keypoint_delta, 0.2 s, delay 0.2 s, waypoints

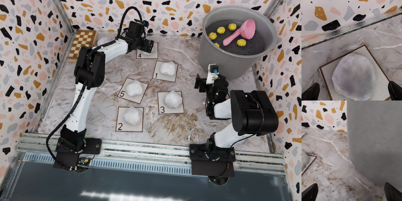R 285 739 519, 3 27 96, 100 -8 -1, 92. L -33 764 768, 34 65 68, 89 0 -45, 92. Camera 844, 0 89 46, 100 0 0

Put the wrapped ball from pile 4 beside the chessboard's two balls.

L510510510500500500500500500
